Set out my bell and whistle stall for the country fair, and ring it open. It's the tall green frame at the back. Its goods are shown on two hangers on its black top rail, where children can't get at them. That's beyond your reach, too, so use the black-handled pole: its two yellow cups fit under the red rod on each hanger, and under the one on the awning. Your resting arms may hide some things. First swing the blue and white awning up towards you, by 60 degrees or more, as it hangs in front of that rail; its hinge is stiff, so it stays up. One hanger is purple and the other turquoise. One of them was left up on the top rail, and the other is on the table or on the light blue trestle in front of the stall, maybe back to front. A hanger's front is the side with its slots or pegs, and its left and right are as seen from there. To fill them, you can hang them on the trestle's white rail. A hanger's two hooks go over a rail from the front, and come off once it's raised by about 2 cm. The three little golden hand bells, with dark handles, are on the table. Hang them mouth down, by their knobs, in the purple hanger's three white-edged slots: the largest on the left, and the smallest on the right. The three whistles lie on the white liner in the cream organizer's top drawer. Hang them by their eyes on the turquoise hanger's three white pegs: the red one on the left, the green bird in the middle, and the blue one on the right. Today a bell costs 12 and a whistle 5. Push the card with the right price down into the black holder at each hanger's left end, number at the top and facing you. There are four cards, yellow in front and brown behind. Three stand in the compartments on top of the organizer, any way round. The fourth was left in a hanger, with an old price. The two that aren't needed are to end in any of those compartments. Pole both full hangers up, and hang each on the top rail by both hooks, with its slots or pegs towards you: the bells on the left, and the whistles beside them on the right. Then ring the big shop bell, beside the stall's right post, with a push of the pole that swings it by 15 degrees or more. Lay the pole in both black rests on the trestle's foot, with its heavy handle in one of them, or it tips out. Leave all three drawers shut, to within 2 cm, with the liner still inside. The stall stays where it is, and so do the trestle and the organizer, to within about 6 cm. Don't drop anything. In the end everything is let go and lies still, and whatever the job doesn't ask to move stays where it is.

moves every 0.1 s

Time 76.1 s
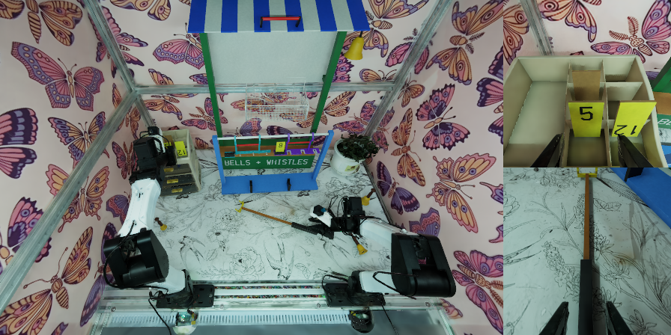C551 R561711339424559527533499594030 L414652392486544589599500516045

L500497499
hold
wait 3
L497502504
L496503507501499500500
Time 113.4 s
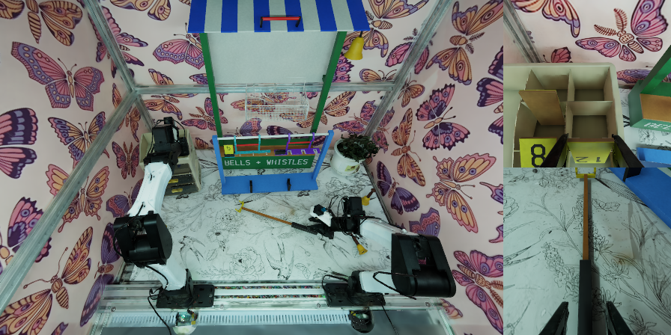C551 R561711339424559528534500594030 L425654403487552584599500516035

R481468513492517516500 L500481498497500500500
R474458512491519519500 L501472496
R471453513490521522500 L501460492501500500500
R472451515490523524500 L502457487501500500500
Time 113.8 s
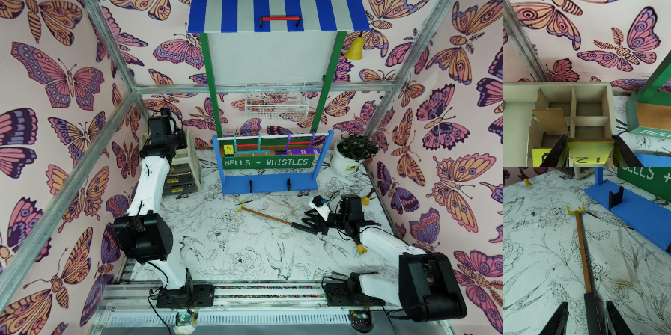C551 R552699342420547537548514586030 L424643405487549586599499516035

R473450517488527525520 L505471474498500498500
R473447520488529527520 L508485462496499497500
R471440521489531529511 L515494455497499490500
R470437522489532530500 L522491451501498483500
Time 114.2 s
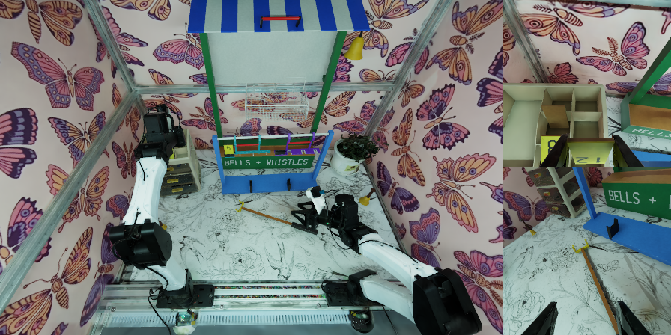C551 R541685343420535549560536572050 L426637399488548587598495517035

R471435522489532531500 L533488455506497473500
R473430526491533531500 L543490462509497464500
R476426528493534532500 L550491468511498458500
R478426527494534532500 L552491471513497454500
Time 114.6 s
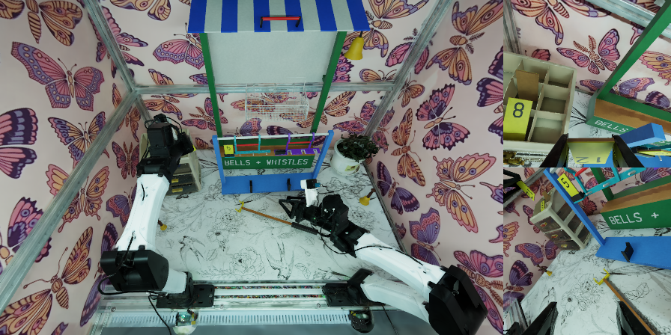C551 R528669346426523563563558552050 L439635388499543590591463518035

R479431526492534532500 L551489471514497452500
R480433524491534531500 L550485471516496451500
R478432522492532531500 L548481471517495450500
R476433519492530530500 L546479472517494449500
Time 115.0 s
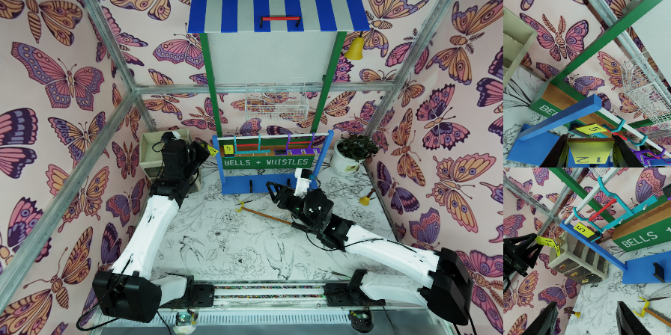C551 R517652349437512577556575534050 L455636381513530595568428513035

R479442516492527526500 L542480473517494449500
R482450513493523523500 L538480473517493449500
R490463510494519518500 L535482473517492450500
R494473508496515513500 L534482472516492450500
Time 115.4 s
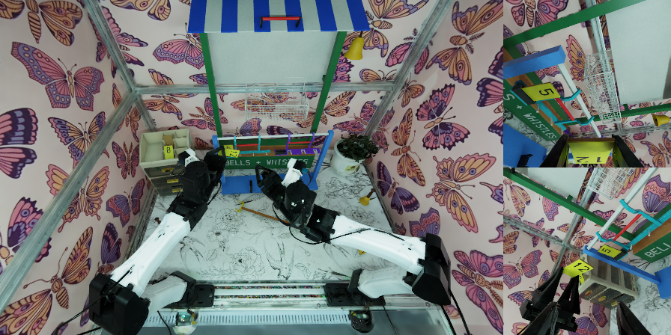C551 R507635352450505586542589519050 L474634373521508597528404502035

R499485506497511508500 L531484473515493452500
R502492504499507505500 L527485475513493455500
R503495503500505503500 L524492480510493461500
R502495502500504503500 L523500483507494467500
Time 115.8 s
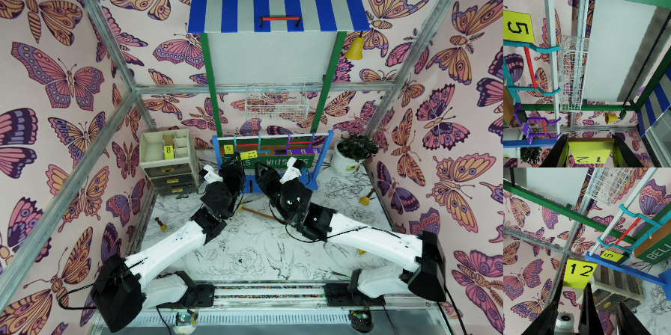C551 R507632353455505589539591514050 L491633365519485597482402489035

R502495501501504503500 L516505487504495476500
R501494501501503503500 L510506491502496483500
R500494501501502502500 L500502495501497490500
R500494500 L496502497500497495500
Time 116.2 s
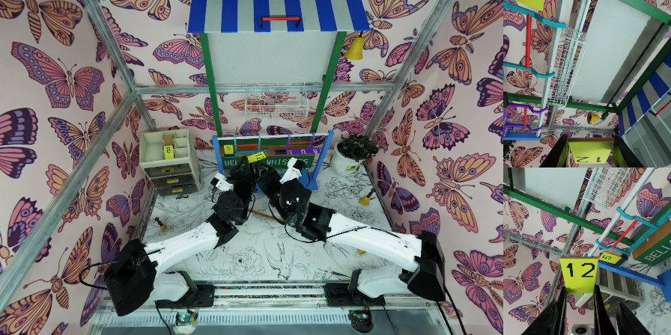C551 R507633354457505590539591513050 L497633362514479597465408485035

R500494500 L495504498
R500495499 L497507498498499502500
R500496500 L499509499497500504500
R499497500 L500511499496500504500
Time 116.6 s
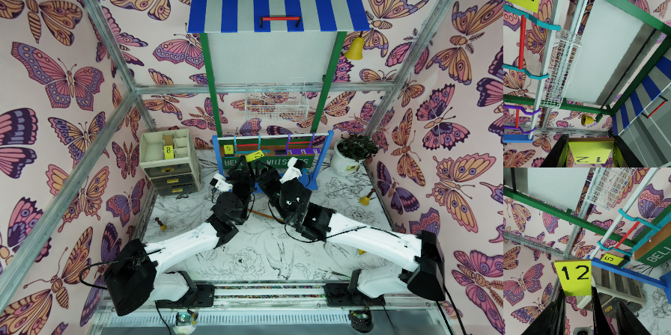C551 R507632354458504591538592514050 L495632362511477597462409483035

R499498500 L500510499496500504500
L500507499497500504500
L499503499
L498499499
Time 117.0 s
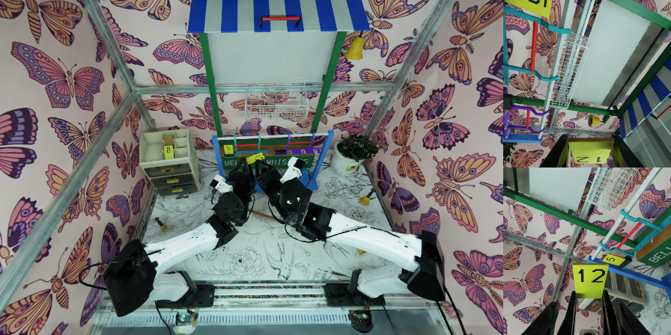C551 R507631354458503591537592514050 L495635362512481597465408486035

L499498499
L499498499
hold
hold
R496502505501501501500
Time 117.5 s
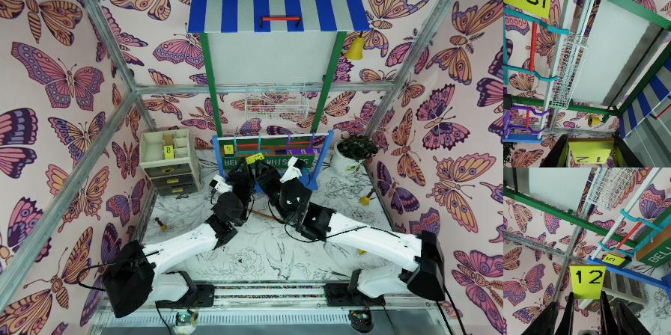C551 R507631354458503591537592514050 L495634362512481597465408486035

R493502511501503503500
R490502519501503503500
R492501525501503502500
R495497524501503502500
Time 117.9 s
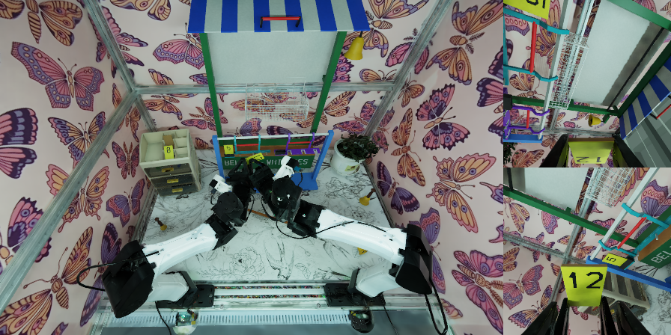C551 R502633359459503591537592513050 L495634362512481597465407486035

R499496523501503502500
R501496515
R502498508
R502500504
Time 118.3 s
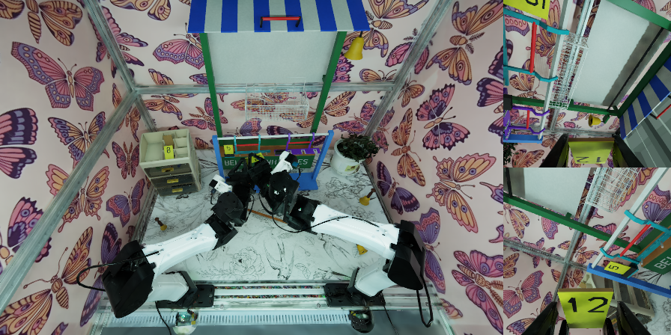C551 R502632362461502592536592513050 L495634362512481597465407486035

R502499504
R502500504
R502500504
R503500503
R502500502
hold
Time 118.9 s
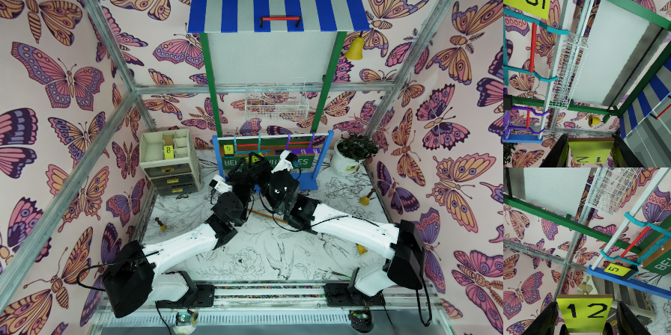C551 R502632363461502592536592513050 L495634362512481597465407486035

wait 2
R500500500500500500495
R500500500500500500495
R500500500500500500492
R501500500500500500492
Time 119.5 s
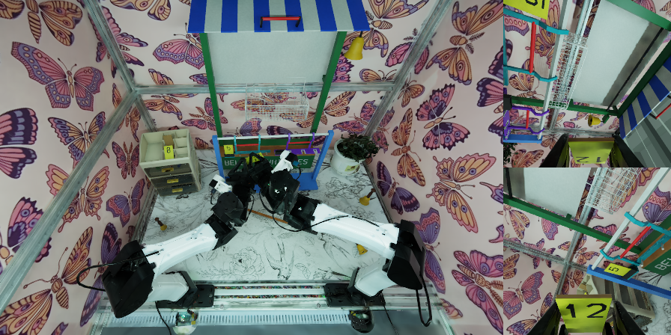C551 R502632363461502592536592513041 L495634362512480597465407485035

R500500500500500500492
R500500500500500500494
hold
hold
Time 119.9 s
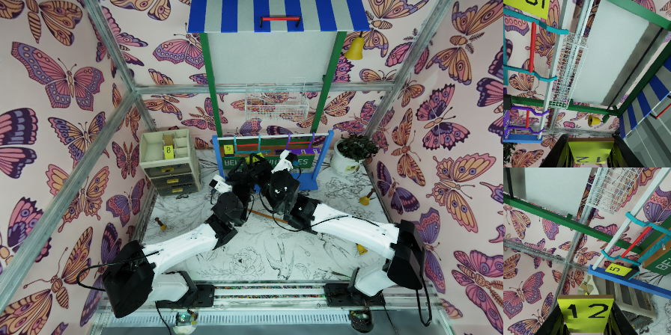C551 R502632363461501592535593514035 L495634361512480597465407485035

hold
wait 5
L500500500500500499524
L500500500500500499524
L500500500500500500514
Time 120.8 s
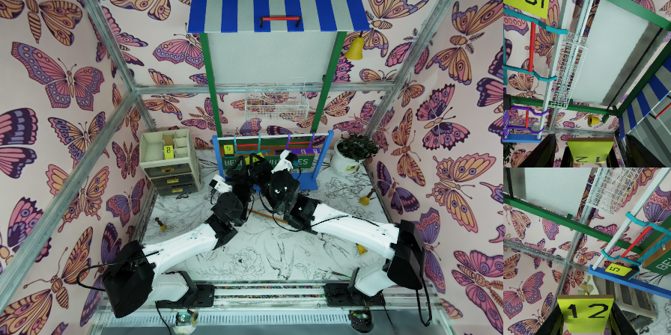C551 R502632363461501592535593514035 L495634361512480597465408485058

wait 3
L498501495
L496503489500498500500
L495504480
L494505475
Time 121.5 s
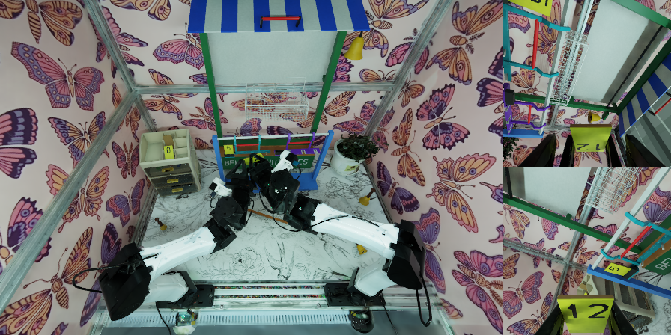C551 R502632363461502592536592513035 L495635359513480597465408486058

L493505476500498500500
L493505478
R504505504502501490500 L494503487
R508510509503501480500 L495503494499497500500
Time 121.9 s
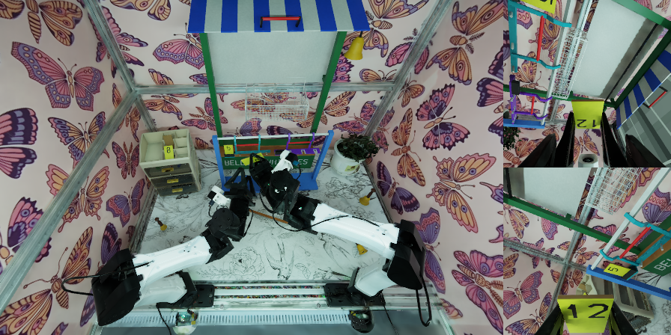C551 R503633364462502592539591514035 L495636351514479597464408485058

R518515518505503468500 L495502500499497501500
R525518525506505461500 L496502501
R530518530508506455500 L496503501
R531518533508506452500 L497503501
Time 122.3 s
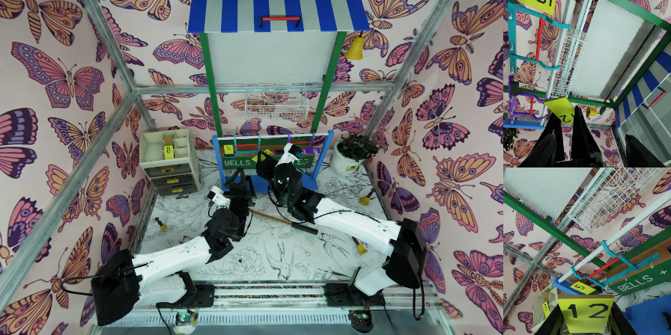C551 R511637371469509595564575514035 L495636350514479597463408485058

R530519534508506449500 L497503501
R530520535508507448500 L498503501
R530520533508506450500 L499503500
R530520533507507452500 L500502500
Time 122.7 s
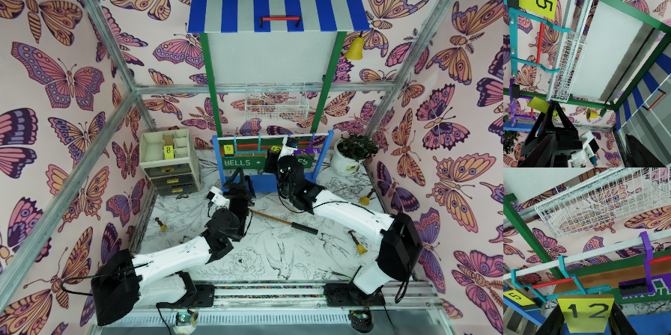C551 R522645384483515597595530511035 L494636351512480597464408485058

R526516531506506460500
R522515528506505467500
R513509526505503478500
R508503526504502486500
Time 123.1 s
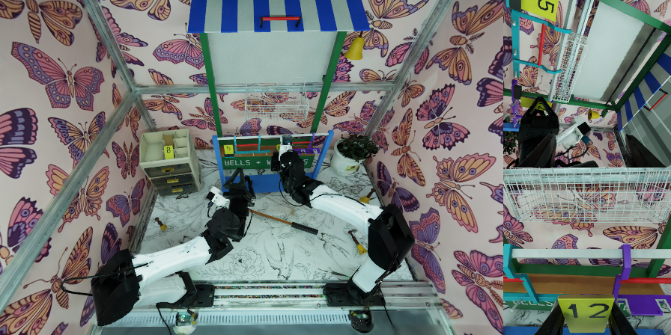C551 R529652393492517598600500508035 L494637351512480597465407485058

R503498524504502493500
R499493523504501497500
R497491514504500500500
R497491507504499501500
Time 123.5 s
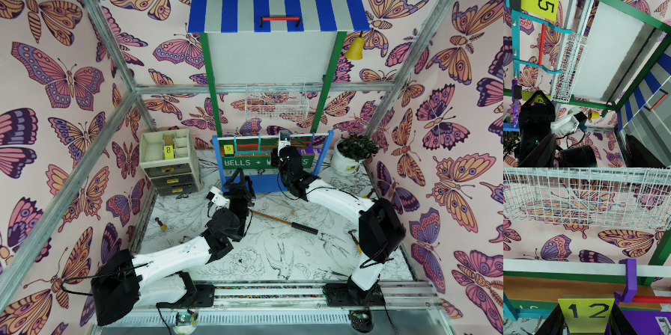C551 R530653400496517598600492505035 L494637351512480597465407485058

R497493503503499501500
R497493502503499501500
R498493502503499502500
R498493502503499502500
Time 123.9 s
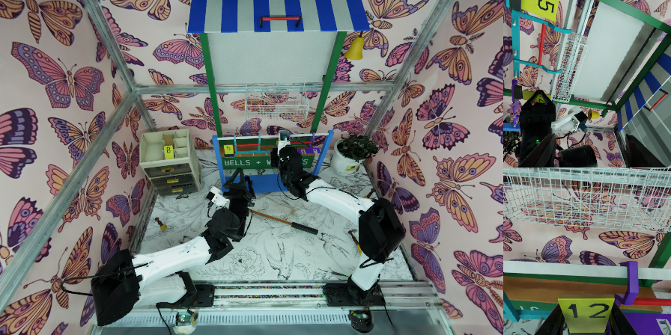C551 R530653400495516599600493506035 L494637351512480597465407485058

R498494502503500502500
R499496501
R499498500
hold
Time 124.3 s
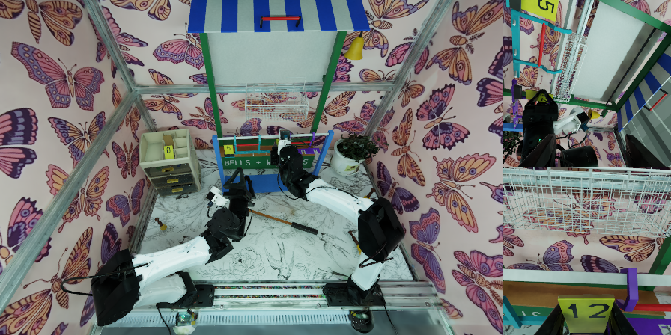C551 R530651401495514599600494506035 L494637351512480597465407485058

hold
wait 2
R501504501
R503507502
R503508503500502500500
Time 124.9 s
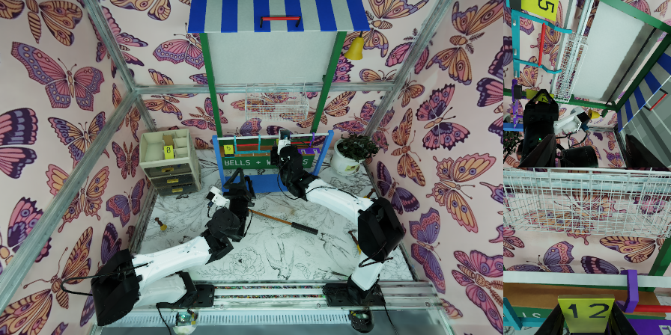C551 R530651401495513599600494506035 L494637351512480597465407485058

R503509503
R504508502
R504507501
R504505500
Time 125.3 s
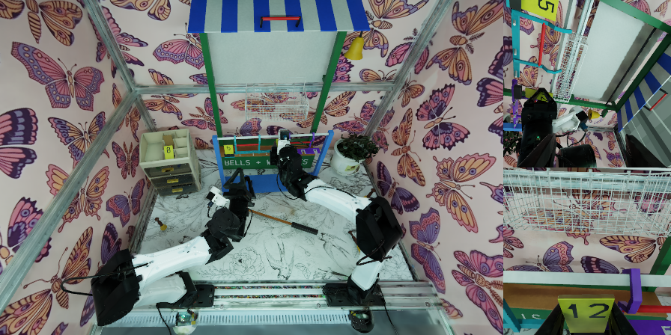C551 R529652402495513599600495506035 L494637351512480597465407485058

R504506500
R504506500
R504506500
R503506500
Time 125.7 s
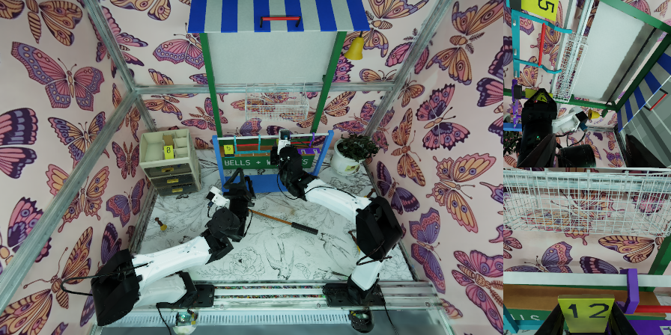C551 R530652402496513599600495505035 L494637351512480597465407485058

R502505500
R501503499
hold
hold
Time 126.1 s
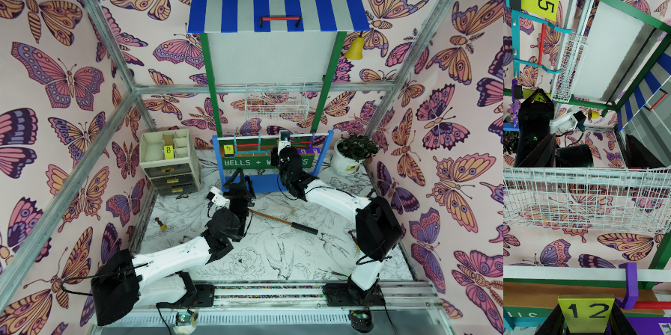C551 R530653402496513599600494504035 L494637351512480597465407485058

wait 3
R500501500
R499504500500499501500
R500506500
R500507501499499501500
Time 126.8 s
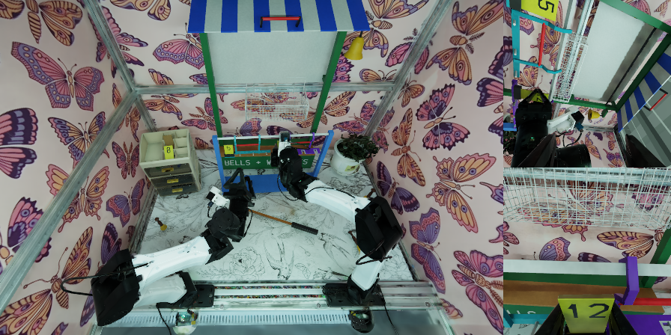C551 R531655401497514599600494504035 L494637351512480597465407485058

R499504501
R498503501
R497503500
R497503501
R498503501
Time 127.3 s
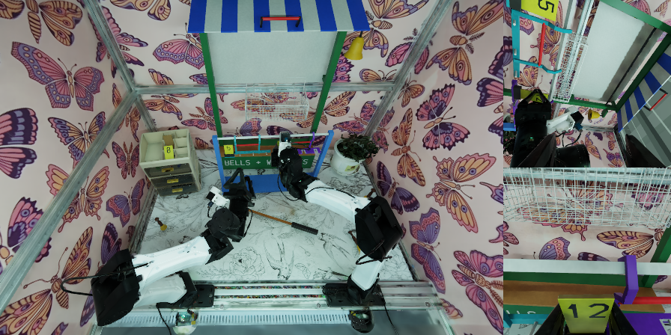C551 R531655402497514599600494504035 L494637351512480597465407485058

R498503501
R498503500
R499502500
hold
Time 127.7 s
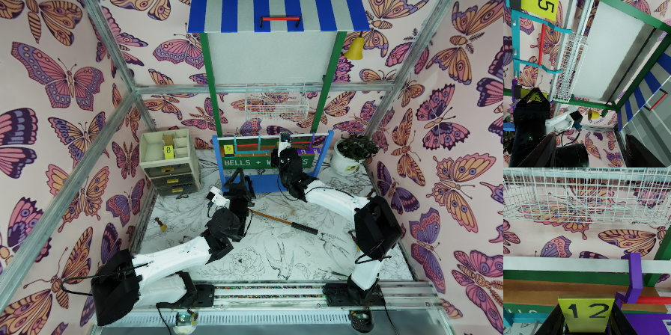C551 R531655402496514599600495505035 L494637351512480597465407485058

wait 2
R500503500499500500500 L495509505498496504500
R499507500497500499500 L490518509495493508500
R499508500496500499500 L482535517491487515500
R499508501496500499500 L475552524486482521500
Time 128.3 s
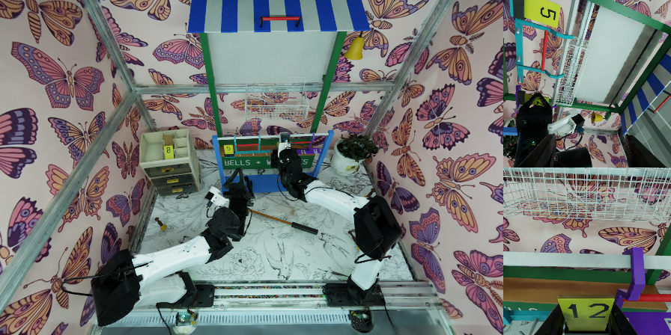C551 R531657402496516599600495505035 L492639352508483598470406486058

R499505501 L465569528482478528495
L459581528478476532495
R499501501498500500507 L451584523476475534492
R499501501498500499507 L447583518475474535492
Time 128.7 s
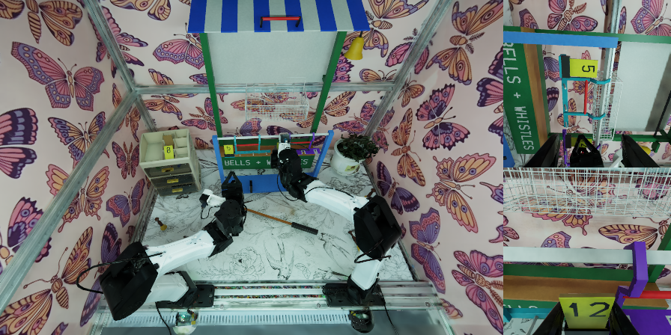C551 R531658402496518598600495505039 L481658361489501599498400500050

R499500492498500499505 L442579511475474535492
R499495482 L438577505474475535492
R500496471498499500500 L434572497473475535494
R502498461496498500500 L432568492472475535500
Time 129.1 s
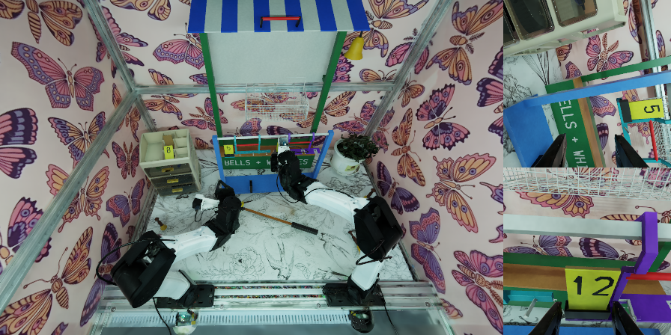C551 R531662398495523597599492507042 L465677365465516592525406525040

R513502457490498499500 L431564484471476534500
R525508458486498499500 L429562478470476535500
R540520455479498497500 L428557470469476535500
R547531450473496496500 L429553466468477535500
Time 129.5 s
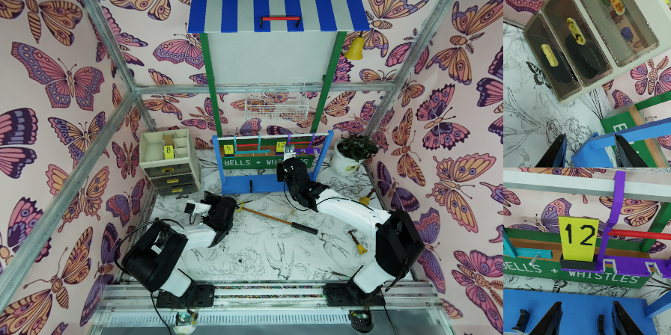C551 R537665386493537592599492511042 L447694362441525577541427555040

R556538446469496495500 L431545460466477534500
R557541442467495495500 L432540455465478534500
R556544439466494495500 L435534450465479533500
R555545438465493495500 L437532446464480532500
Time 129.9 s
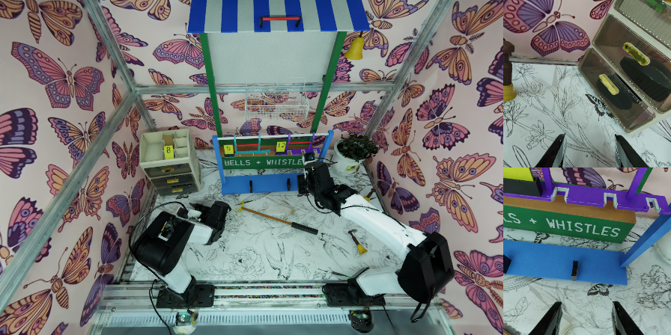C551 R554673373494560580599491514042 L431705354423526559543454578040

R555546437465493495500 L448523452468483528500
R554545437465491494500 L457515459472485524500
R553543436466490494500 L466508469479489519500
R553541437466490494500 L470506474483491516500
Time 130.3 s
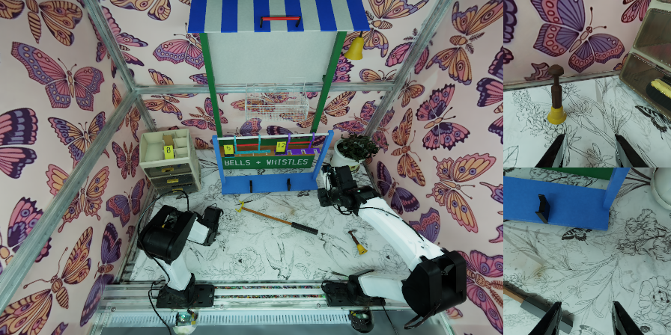C551 R577687357498586552598493517042 L417712344412523541538485591040

R553540437467489494500 L474504479488494513500
R552540438467489495500 L478501486492495510500
R551540439467489495500 L480500487494495508500
R550540442467490496500 L481501487494495507500
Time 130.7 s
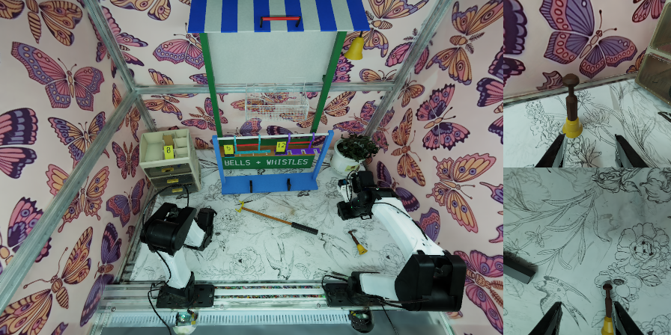C551 R597697342502597523598493520042 L412713342409520537536493593040

R544538447469491497500 L485503486494496506500
R539534453473492498500 L489504487494496505500
R528528463480492499500 L494502489496497503500
R522525470485493499500 L494502489496497503500
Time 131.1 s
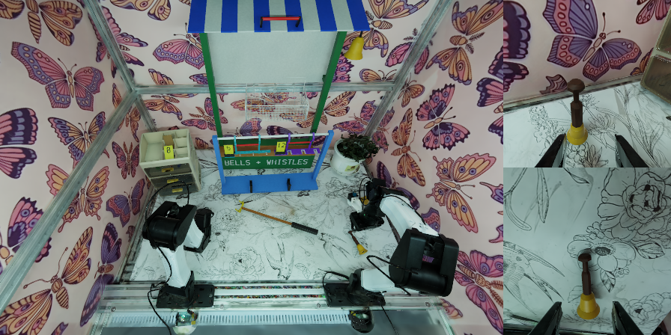C551 R610708331503600499598497522042 L410713342409519536536496593040

R510523475489494500500 L494503489496497503500
R503523479491495500500 L494503489496497503500
R499516485494495500500 L495504489496497502500
R499509490496496500500 L496503490496498502500
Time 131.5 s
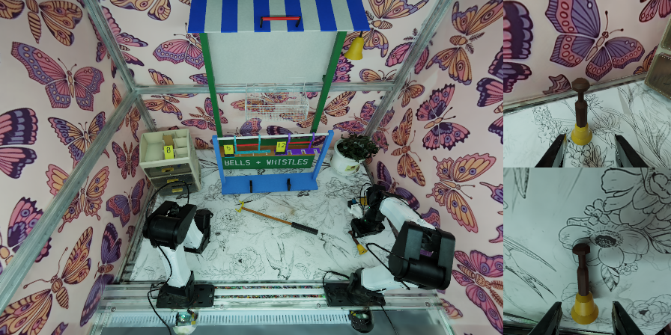C551 R612713327502600492597500524042 L409713341408519535535497594040

R500503493498497500500 L497501493498498502500
R500502492498497500500 L498500495
R499502491497497500500 L499499498
R499502491497497500500
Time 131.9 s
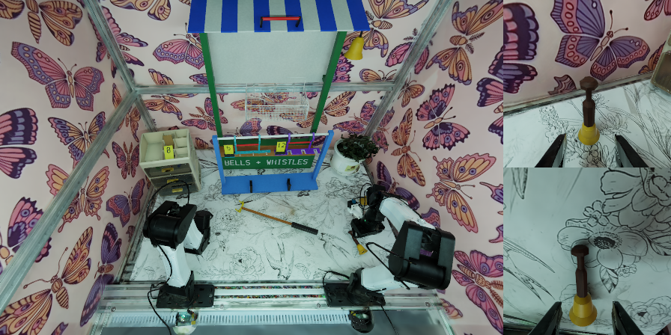C551 R612714327503600492597499525042 L408714339407518533534500594040

R499502492498498500500
R499501493
R499500495
R500498498
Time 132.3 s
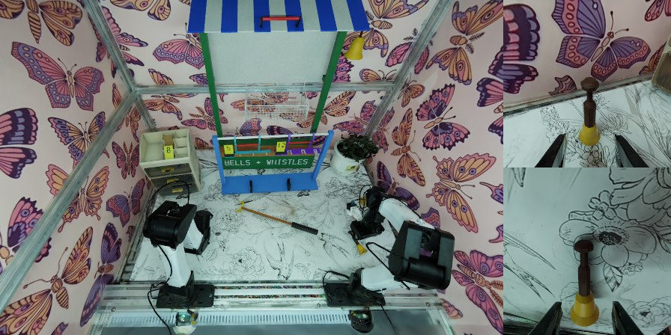C551 R612715325503599490596500527042 L408714339407518533533500594040

R500497499
R500498499
hold
hold
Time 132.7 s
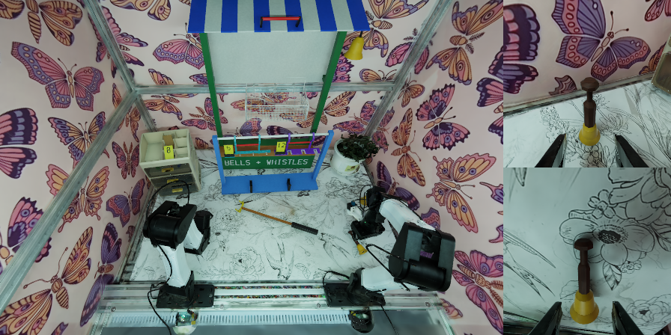C551 R612714325503599490596500527042 L408714339407518533533500594040

hold
L496498507502501499500
L493496514505503499500
L487499514503503499500
L486502513501504499500
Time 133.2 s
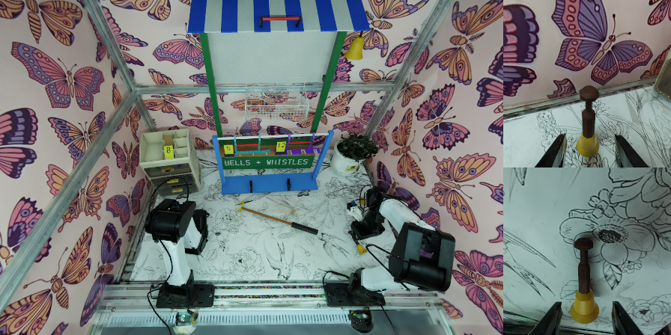C551 R612714325503599490596500527042 L405714340407516532532498595040

L488502511501504499500
L491503509500504499500
L493504508500504499500
L494504507500504499500
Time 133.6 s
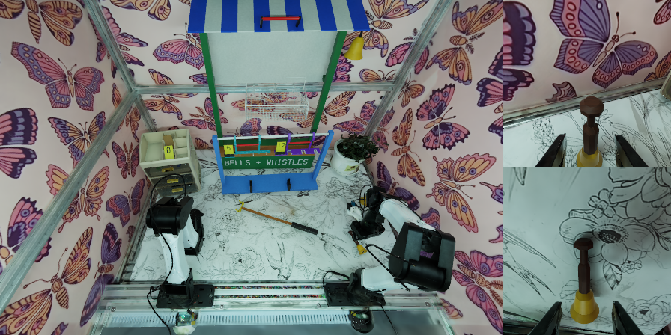C551 R612714325503599490596500527042 L401714341406516531531499595040

L494504506499503499500
L494504506499503499500
L494504506
L496504506500503499500
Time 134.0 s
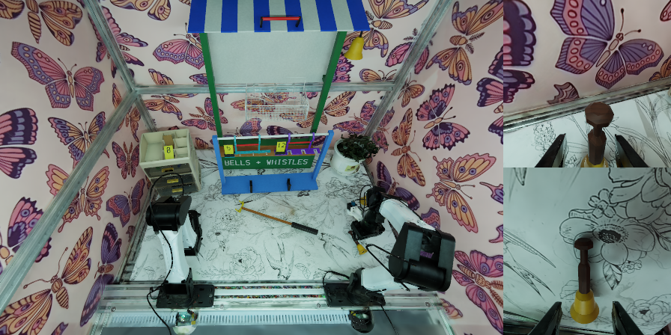C551 R612714325503599490596500527042 L399715341406517530531500595040

L499503507500503499500
L501501508501503499494
L502501507501503499494
L502502506500503499488
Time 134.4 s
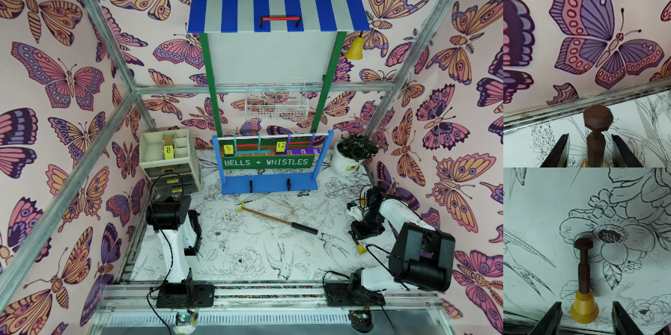C551 R612714325503599490596500527042 L398716341406517530531500595032

L502502505500503499488
L502502505500503499488
L501501504500502499488
L501501502500502499488
